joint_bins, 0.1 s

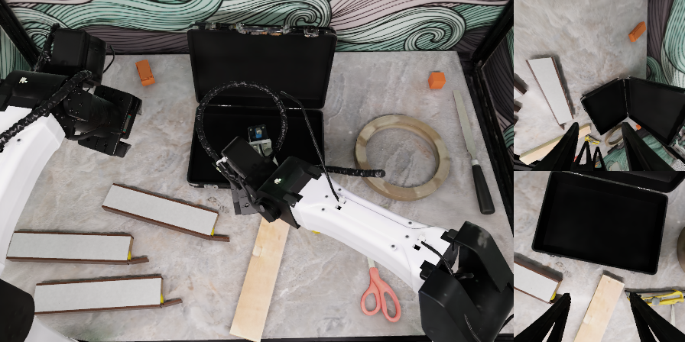R joints 49 109 85 -45 18 36, 324 -8 114, 47 5 -88, 17 -98 4, 77. L joints -8 98 94 -62 5 -79, 397 231 213, 40 -15 -91, 85 -32 42, 55. Camera -1 7 840, 45 0 -89, 0 -100 0

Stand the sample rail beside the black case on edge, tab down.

129 130 128 133 122 115 212 128 128 128 128 128 128 150
